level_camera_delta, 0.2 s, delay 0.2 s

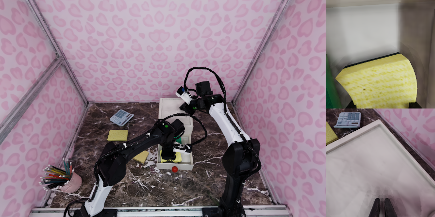R 108 658 567, -55 71 45, 60 -3 80, 8. L 45 796 343, 19 98 -9, -11 -7 -99, 50. Camera 896, 0 76 65, 100 0 0

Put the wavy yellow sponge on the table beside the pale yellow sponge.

R507526496491503495499 L498477496500500499493
